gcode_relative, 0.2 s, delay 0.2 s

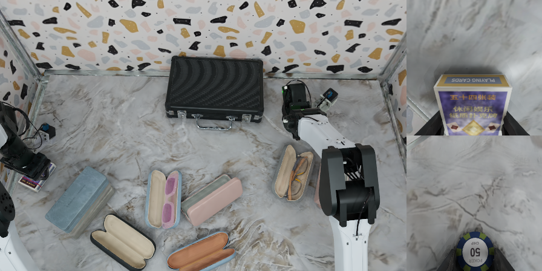R 569 -327 15, 46 -53 -72, -76 -65 0, 38. L 377 478 20, 0 0 -100, -38 -92 0, 58. Camera -12 -9 933, 50 2 -87, 3 -100 0

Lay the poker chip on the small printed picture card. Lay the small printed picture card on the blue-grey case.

T1 G91 G1 X-1.3 Y-0.7 Z18.9 A0.0 B0.4 C0.0 S0.0
T2 G91 G1 X-4.7 Y-2.5 Z8.2 A-0.5 B1.3 C0.0 S17.4
